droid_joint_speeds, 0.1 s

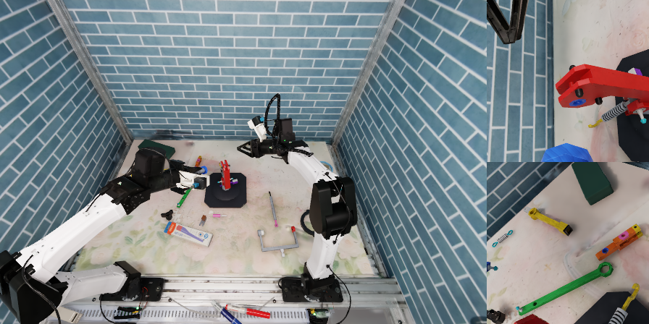R joints 13 106 88 -18 -52 1, 448 -66 253, 31 88 -36, 74 -46 -48, 37. L joints -30 66 61 -24 13 73, 302 85 282, 62 -62 -49, -60 3 -80, 17. Camera -151 -63 861, 65 -1 -76, 0 -100 1

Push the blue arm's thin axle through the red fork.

[0.06, 0.15, 0.32, -0.26, -0.12, 0.63, 0.59, 0.05, 0.18, 0.08, 0.66, 0.18, 0.22, 0.98]
